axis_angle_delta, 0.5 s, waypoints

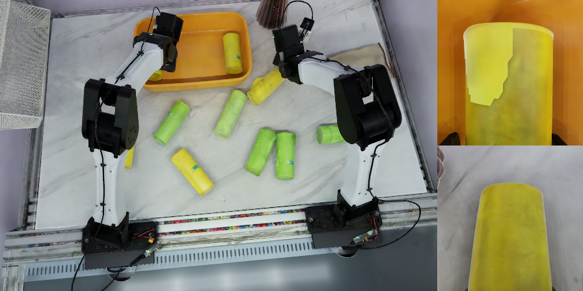R 505 -247 27, 62 -31 -72, -48 -88 -3, 43. L 527 191 32, 45 32 -84, -3 -93 -37, 62. Camera -45 31 909, 30 -2 -95, -9 -100 -1

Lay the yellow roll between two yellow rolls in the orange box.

right position: -0.6 -0.1 -0.3; rotation: -0.07 0.98 -0.17 1.3; gripper: 0.0
left position: -0.1 -0.1 -0.2; rotation: 0.53 0.76 -0.37 0.5; gripper: 6.3
